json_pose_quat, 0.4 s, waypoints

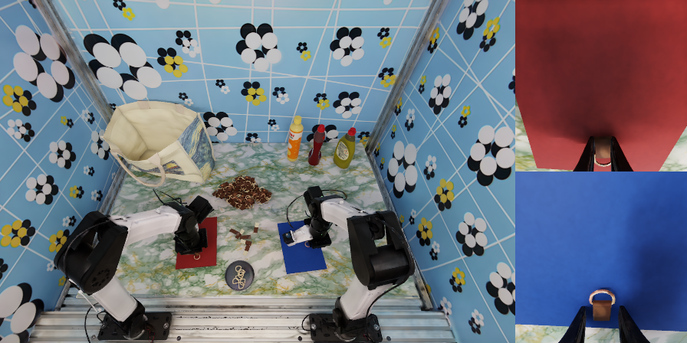R 264 -250 18, 0 0 -100, 98 18 0, 29. L 231 166 19, -1 0 -100, 21 -98 0, 15. Camera -120 -60 886, 63 1 -77, 1 -100 -1
{"right": {"position": [0.264, -0.250, 0.018], "rotation": [0.001, -0.639, -0.769, 0.002], "gripper": 0.029}, "left": {"position": [0.231, 0.166, 0.019], "rotation": [0.000, -0.995, -0.103, 0.003], "gripper": 0.015}}

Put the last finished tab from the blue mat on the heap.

{"right": {"position": [0.264, -0.250, 0.017], "rotation": [0.000, -0.641, -0.768, 0.001], "gripper": 0.010}, "left": {"position": [0.236, 0.163, 0.043], "rotation": [-0.001, -0.994, -0.107, 0.003], "gripper": 0.010}}
